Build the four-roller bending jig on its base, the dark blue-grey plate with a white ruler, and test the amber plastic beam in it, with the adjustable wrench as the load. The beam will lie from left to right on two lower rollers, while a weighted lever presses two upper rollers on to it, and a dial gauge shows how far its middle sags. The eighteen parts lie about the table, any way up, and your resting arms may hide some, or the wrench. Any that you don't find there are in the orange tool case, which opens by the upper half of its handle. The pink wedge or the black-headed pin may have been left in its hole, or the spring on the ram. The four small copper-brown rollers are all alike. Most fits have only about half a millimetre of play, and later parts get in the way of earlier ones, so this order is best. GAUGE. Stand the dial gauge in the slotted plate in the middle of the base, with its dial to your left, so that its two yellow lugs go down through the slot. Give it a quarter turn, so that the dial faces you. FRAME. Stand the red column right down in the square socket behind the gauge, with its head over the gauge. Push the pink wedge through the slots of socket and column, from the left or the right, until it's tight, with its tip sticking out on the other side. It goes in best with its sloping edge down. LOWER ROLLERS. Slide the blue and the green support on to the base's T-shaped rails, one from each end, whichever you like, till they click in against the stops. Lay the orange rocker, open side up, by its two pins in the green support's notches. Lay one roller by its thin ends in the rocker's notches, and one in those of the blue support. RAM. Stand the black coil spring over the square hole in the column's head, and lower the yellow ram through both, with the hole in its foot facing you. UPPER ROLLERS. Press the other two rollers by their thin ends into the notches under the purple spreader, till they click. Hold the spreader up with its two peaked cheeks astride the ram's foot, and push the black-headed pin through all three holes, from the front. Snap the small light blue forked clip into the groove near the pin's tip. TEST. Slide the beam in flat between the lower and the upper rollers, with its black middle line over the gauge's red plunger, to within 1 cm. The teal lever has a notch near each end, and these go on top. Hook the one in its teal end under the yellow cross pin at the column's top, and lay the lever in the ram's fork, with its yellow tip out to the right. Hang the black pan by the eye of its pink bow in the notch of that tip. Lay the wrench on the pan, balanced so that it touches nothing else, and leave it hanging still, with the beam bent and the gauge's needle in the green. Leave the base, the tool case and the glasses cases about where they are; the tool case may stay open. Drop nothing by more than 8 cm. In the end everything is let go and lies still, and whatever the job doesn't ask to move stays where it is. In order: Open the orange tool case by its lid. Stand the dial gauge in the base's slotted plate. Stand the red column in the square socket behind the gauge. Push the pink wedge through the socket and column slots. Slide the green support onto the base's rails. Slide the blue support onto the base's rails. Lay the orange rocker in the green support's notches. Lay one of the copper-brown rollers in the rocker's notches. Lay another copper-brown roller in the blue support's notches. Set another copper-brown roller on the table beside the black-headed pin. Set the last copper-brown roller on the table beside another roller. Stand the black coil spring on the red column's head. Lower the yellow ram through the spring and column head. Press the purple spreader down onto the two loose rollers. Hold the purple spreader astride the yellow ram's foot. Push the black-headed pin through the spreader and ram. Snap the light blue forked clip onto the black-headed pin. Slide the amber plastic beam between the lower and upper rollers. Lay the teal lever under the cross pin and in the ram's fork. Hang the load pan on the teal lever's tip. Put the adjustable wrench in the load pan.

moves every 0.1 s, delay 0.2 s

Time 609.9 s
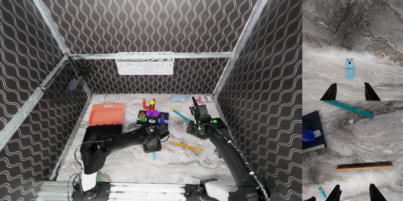C548 R557674344496591541591519464042 L500703325505600506599494514043

R510476511510503503500 L496506494496498507500
R509475511510503502500 L495506494496498507500
R508475511510503502500 L495507494496498507500
R506476510510502502500 L493506495496498507500
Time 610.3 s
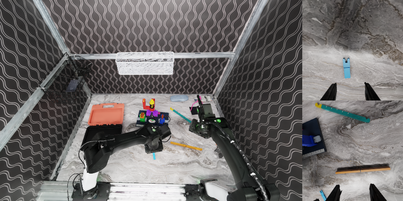C548 R560672345497590543590521462042 L501703325505600504599494514043

R507477509509502502500 L492506494497498507500
R507477510509503502500 L491505494497498507500
R507477510509503502500 L491505495497498507500
R505479508509502501500 L491505495497498507500
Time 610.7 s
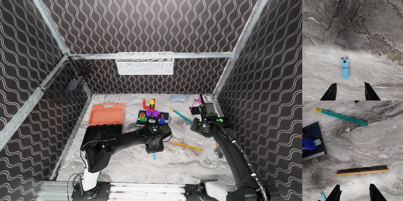C548 R562670346497590544589522460042 L502703325505600503599495514043

R503482507508502501500 L491505495497498506500
R502482507508501501500 L491505495498498506500
R502482507508501501500 L493503496498499504500
R502482507508501501500 L495501498499499503500
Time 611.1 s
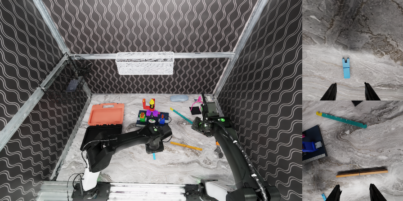C548 R563670346497589545589523460042 L501704324502600501599498515043

R502483507507501501500 L498500500
R501487506506501501500
R500494504503500500500
hold
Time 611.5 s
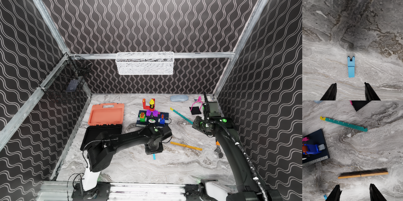C548 R563665348497587550588526460042 L500705323499600500599501516043

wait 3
L501503502
L501505504
L501506504
L502507504501500498500
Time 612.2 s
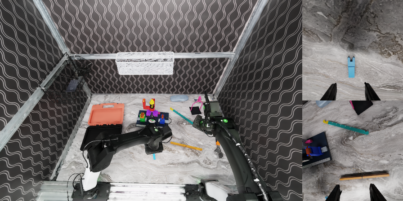C548 R563665348497586551588526461042 L499705323498600500599502516043

L502508504
L501509503
L499512501
L498513500
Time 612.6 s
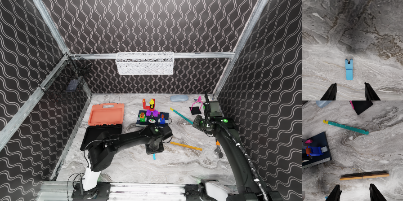C548 R563665348497586551588526461042 L501706324500600501599500516043

L498513500
L497514500
L497515500
L497514500
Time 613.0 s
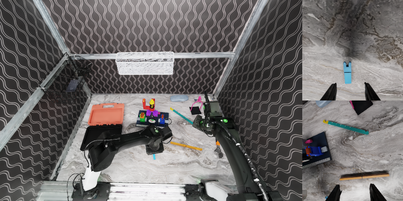C548 R563665348497586551588526461042 L501709324501600501599499516043

L497515500
L497515500
L496514499
L496514499
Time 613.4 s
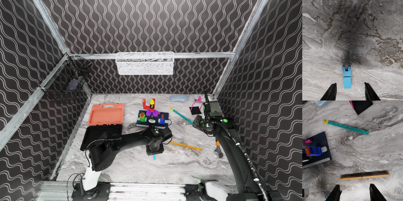C548 R563665348497586551588526461042 L501711324501600501599499516043

L496514500
L496514500
L496515499
L495515499499500502500
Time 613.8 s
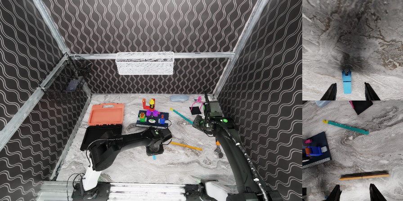C548 R563665348497586551588526461042 L501714324501600501599499516043

L495512499
L496510499
L496506500
L497505500
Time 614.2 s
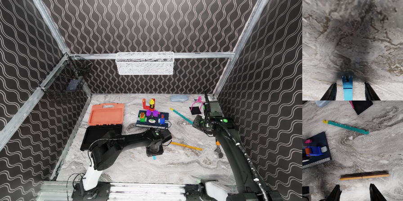C548 R563665348497586551588526461042 L501716324499600501599501516043

L497505500
L496505500
L496504499
L496503499
L498501500
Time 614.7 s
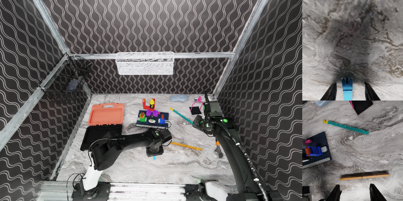C548 R563665348497586551588526461042 L500717324499600501599501516043

hold
L500500500
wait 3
L500500500500500500460
L500500500500500500460
L500500500500500500479
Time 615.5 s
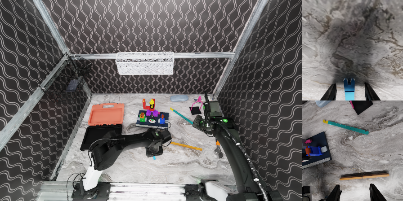C548 R563665348497586551588526461042 L500717324499600501599501516022

L500500500500500500488
L500500500500500500488
L500500500500500500488
hold
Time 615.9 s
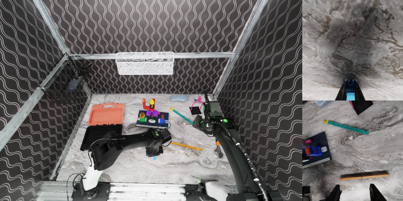C548 R563665348497586551588526461042 L500717324499600501599501516013

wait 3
L499496499
L498491498499500501490
R494499501503498501500 L499482501500499499490
R489498502506496501500 L501472503501498496490
R478498501511491502500 L505464510505496488490
R468494500516487503500 L509455516509494481490
R468490501517487504500 L508456517510493478490
R472487504516488504500 L509462515509493479490
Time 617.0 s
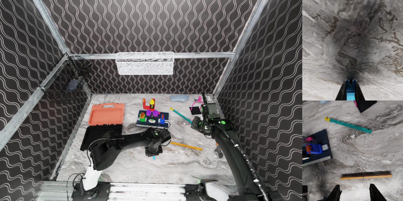C548 R559668347493584554590528468042 L499713325502600503598498518013

R476488506515490503500 L509471513507494481490
R476491504514490503500 L509475511506494482490
R469492500516487503500 L507470514508493478490
R462490499519485504500 L506462517510491474490
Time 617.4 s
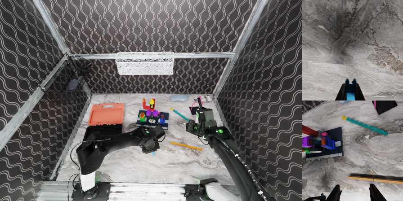C548 R549667346483577562593534484042 L497707328517598510595481525013

R457489498521483505500 L506456520512490470490
R456487499523483506500 L509453522513490468490
R456485501523483506495 L511453523514490468490
R455483501524482507495 L511453523514491468490
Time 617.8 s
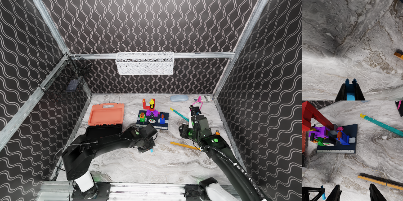C548 R538669344471568567593537503042 L494701332532593520587463531013

R455481501525482507500 L510452523514491467490
R454480500525482508500 L509449523515491467490
R453479498525482508500 L509447523515491466490
R453478498525482509500 L509444523516491466490
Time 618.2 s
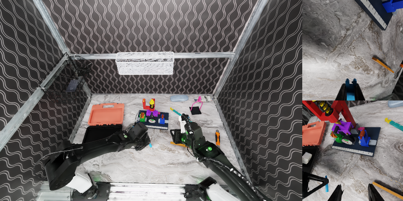C548 R525670342455556570589537527038 L491695337549581533573441536013

R456479497524483509500 L508444523516492467490
R461481498521485508500 L508445521516493469490
R469480498518488507500 L509448518515495473490
R474481499515490507500 L508451515514496475490
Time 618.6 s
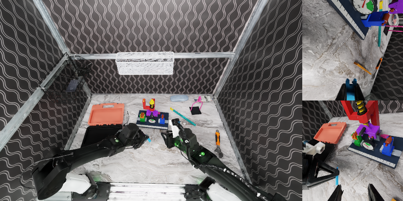C548 R511670340439541568579533551038 L490687342562563547551422536013

R479483498513491506500 L506452513513496477490
R481488497511492505500 L504454512513496478490
R484490497509493504500 L504456510512497481490
R487492497507494504500 L504458510512497482490
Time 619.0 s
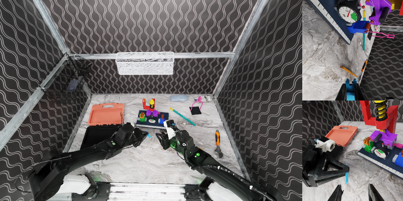C548 R505669339434534566575531559038 L489683345566552554539415535013

R490493497506496503500 L502460509511497482490
R491495497504496503500 L501461508511497482490
R493495497504497503500 L500465507510498485490
R495494499503498503500 L501467506509499487490
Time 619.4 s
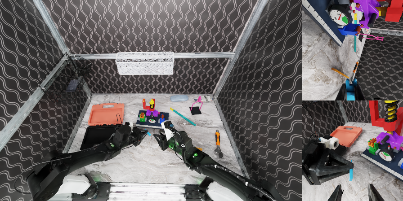C548 R503670339431532564572529563038 L489681346569544558529410533013

R496493499503498503500 L502468505509499489490
R496492499503499503500 L503470503508500491490
R496492499503499503500 L503471502508501492490
R496492499503499503500 L503472502508501492490
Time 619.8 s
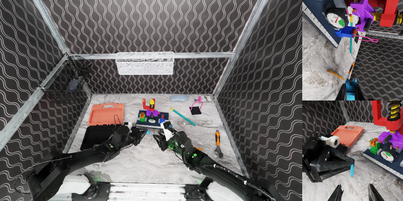C548 R502670338430532564571529564038 L488680347569540560525409532013

R497493499503499502500 L503472502508501492490
R499496500 L503472502507501492490
R499498500 L503475502507501493490
L502482501505501495490
